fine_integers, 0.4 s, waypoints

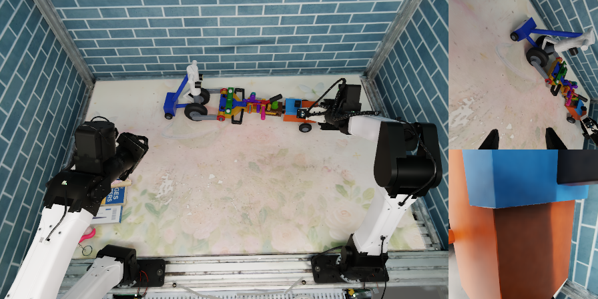R 511 -320 54, 71 4 -70, 70 -6 71, 32. L 274 247 234, 75 -17 -64, 43 -60 67, 42. Camera -100 31 833, 51 0 -86, -2 -100 -1
51091,-31993,5407,18096,17444,7997,3195,27389,24734,23401,22463,9938,9294,4208

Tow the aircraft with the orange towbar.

50989,-33089,5422,18292,17103,7578,6156,27389,24735,23398,22463,9940,9294,4264
